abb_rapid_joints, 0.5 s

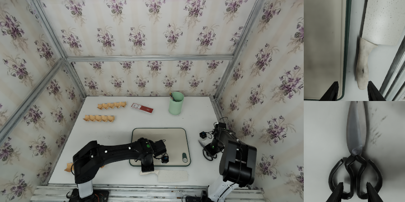R joints -17 101 57 -46 0 -48, 277 -383 20, 1 1 -100, 53 -85 0, 35. L joints -61 108 76 -57 1 19, 165 3 56, 0 -1 -100, -99 -17 0, 44. Camera -108 -53 916, 67 6 -74, 6 -100 -2
T_ROB_R: MoveAbsJ [-17.1,101.0,57.2,-46.3,-0.5,-48.5], vmax, fine, tool0;
T_ROB_R: g_MoveTo 34.9;
T_ROB_L: MoveAbsJ [-60.9,107.9,75.6,-57.0,0.7,19.4], vmax, fine, tool0;
T_ROB_L: g_MoveTo 44.3;

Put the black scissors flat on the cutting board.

T_ROB_R: MoveAbsJ [-17.0,101.5,56.8,-45.7,0.3,-47.9], vmax, fine, tool0;
T_ROB_R: g_MoveTo 33.8;
T_ROB_L: MoveAbsJ [-37.0,89.4,60.4,-62.2,0.3,19.5], vmax, fine, tool0;
T_ROB_L: g_MoveTo 45.1;
